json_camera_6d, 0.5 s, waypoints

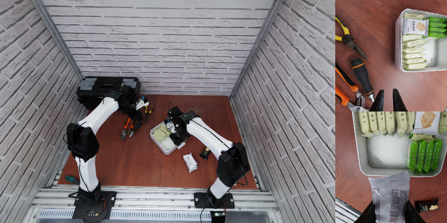R 58 163 837, -11 53 84, 76 -50 42, 37. L -164 42 907, 42 46 78, 64 46 -62, 16. Camera 900, 1 -61 -79
{"right": {"position": [0.058, 0.163, 0.837], "rotation": [-0.644, -0.681, 0.349, 0.758, -0.503, 0.415], "gripper": 0.037}, "left": {"position": [-0.164, 0.042, 0.907], "rotation": [0.643, -0.760, 0.098, 0.638, 0.460, -0.617], "gripper": 0.016}}

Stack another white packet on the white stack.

{"right": {"position": [0.137, 0.256, 0.813], "rotation": [-0.431, -0.777, 0.459, 0.900, -0.336, 0.277], "gripper": 0.035}, "left": {"position": [-0.164, 0.042, 0.907], "rotation": [0.643, -0.760, 0.097, 0.638, 0.460, -0.618], "gripper": 0.015}}
